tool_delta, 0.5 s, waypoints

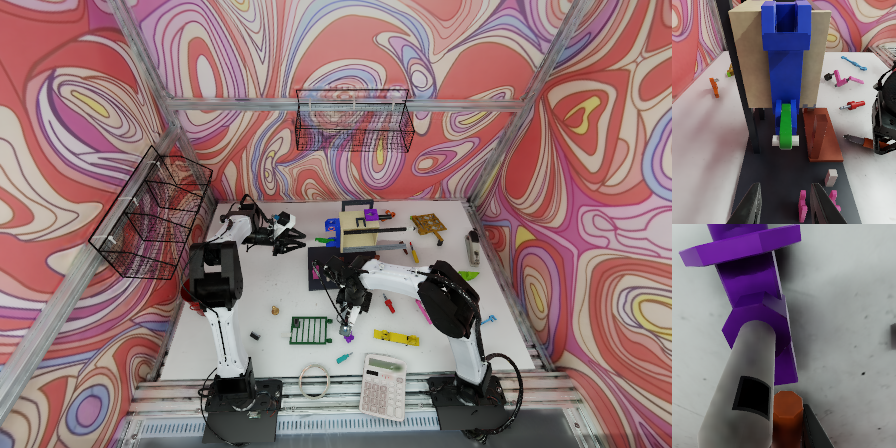R 60 875 362, -1 100 -1, -95 -1 30, 18. L -107 727 534, 96 28 8, 8 1 -100, 31. Camera 890, 1 77 64, 100 -1 0

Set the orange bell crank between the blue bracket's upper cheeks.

R500500471499500501511 L500500501500500499501
